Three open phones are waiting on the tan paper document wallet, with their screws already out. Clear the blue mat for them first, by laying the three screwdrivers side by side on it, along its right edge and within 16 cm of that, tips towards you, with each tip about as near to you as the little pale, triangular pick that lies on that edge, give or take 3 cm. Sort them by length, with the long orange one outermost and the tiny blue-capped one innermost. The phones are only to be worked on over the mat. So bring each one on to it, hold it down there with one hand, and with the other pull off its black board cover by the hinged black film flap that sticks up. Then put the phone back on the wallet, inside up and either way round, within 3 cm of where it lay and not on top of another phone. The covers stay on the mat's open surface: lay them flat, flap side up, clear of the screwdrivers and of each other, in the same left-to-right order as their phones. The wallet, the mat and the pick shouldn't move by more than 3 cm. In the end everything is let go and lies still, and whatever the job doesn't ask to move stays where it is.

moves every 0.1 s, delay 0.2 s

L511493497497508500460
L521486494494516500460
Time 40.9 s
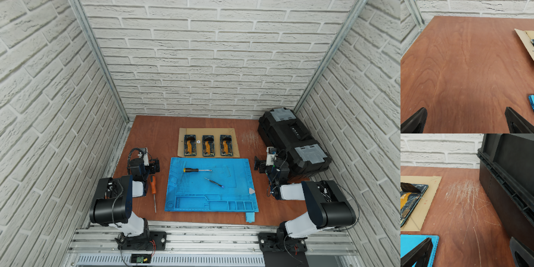C550 R588702377502537593600494500095 L427709374493546589600500508094

L533483492493523500462
L540483492493527501483
L544496488490528501491
L547505484487529502500
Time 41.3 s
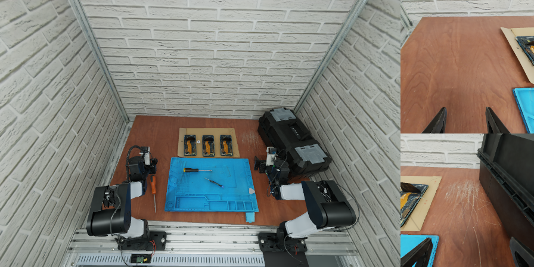C550 R588702377502537593600494500095 L432704373504549587600500495043

L548505484488530502500
L548500484489530503500
L547498484491530503500
L546497484491530504500
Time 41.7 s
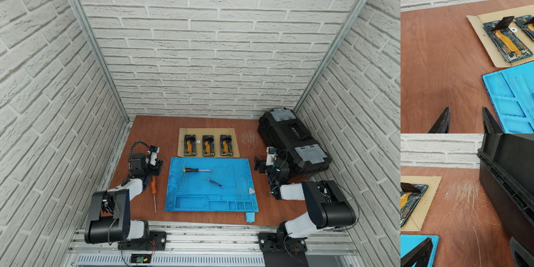C550 R588702377502537593600494500095 L443705370523557579596500473039

L545498483492530504500
L544500482491530505500
L544504481491529505500
L543506480490529506500
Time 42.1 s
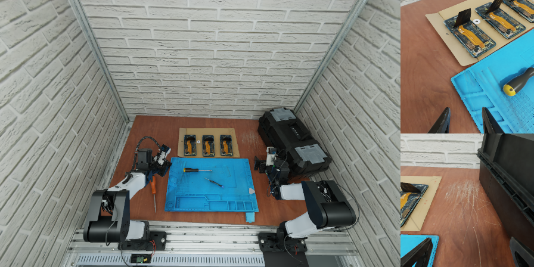C550 R588702377502537593600494500095 L456703367540564565585501447039

L542505479491529506500
L542503480491529507500
L541502479492529507500
L540502479492529507500
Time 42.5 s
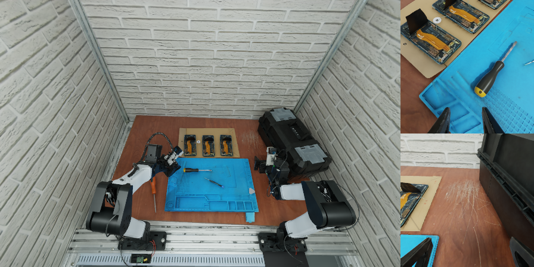C550 R588702377502537593600494500095 L470704364553572545564501423039

L539503478492528508500
L538503478493528508500
L538503477493528508500
L536504478494527509500
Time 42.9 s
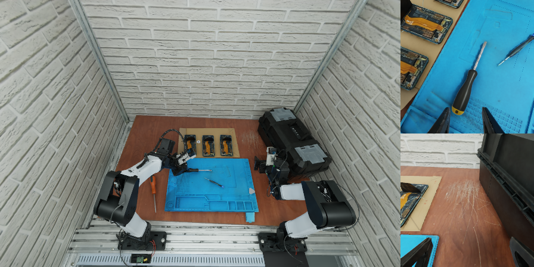C550 R588702377502537593600494500095 L481704361556578528543502410039

L535504478494527510500
L533504478495527511500
L531504479496527512500
L529505479497527512500
